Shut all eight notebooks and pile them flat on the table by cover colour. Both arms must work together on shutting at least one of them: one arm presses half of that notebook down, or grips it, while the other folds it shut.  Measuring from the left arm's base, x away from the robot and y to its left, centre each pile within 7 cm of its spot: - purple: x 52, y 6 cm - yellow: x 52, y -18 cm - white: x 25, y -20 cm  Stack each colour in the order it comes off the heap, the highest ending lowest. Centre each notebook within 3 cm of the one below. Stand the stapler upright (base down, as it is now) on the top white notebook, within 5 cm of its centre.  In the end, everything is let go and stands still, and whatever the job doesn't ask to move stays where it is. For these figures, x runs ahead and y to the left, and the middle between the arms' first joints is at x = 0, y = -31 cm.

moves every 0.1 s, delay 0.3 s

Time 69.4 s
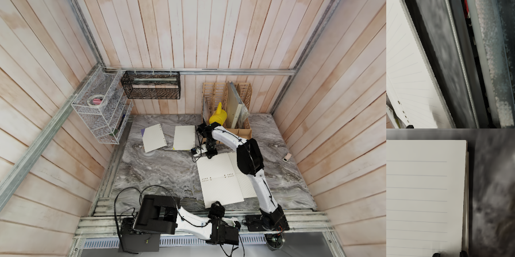C551 R528718370500599488483511598017 L533716298524568570476573436055

R506505473492499494500
R506505468491499494500
R507505465491499494500
R506504469491499495500
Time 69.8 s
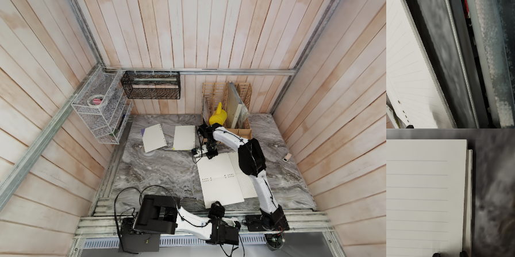C551 R528718369499599490483510598017 L533716298524568570476573436055

R505503472492499495500
R504503474493499496500
R504503472493499496500
R504502470493499496500
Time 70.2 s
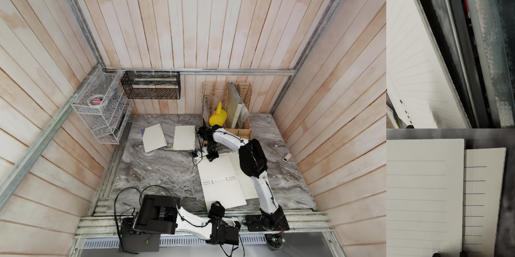C551 R529718365501599487483513598017 L533716298524568570476573436055

R504502467492499496500
R504502467492499496500
R503503469491499496500
R502502473491499496500
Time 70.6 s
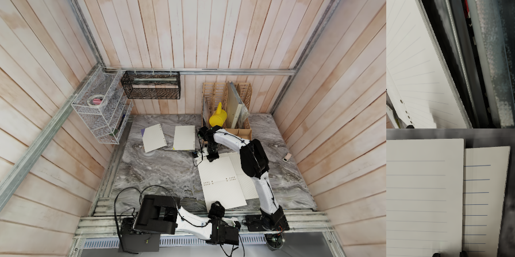C551 R529718364500599489483511598017 L533716298524568570476573436055

R502501476492499496500
R502502476492499496500
R500500500500500500500
hold
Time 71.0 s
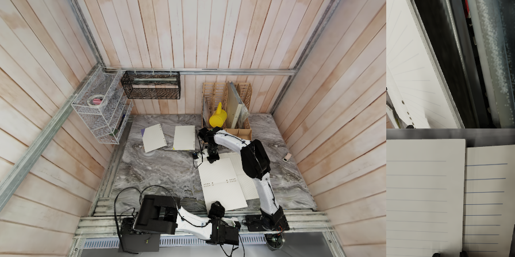C551 R530718362501599489483511598017 L533716298524568570477574436055

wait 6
L504489500500502497500
L506478500501504495500
L515462499502509485500
L523447499503513474500
L522442501502513467500
L520444502502513466500
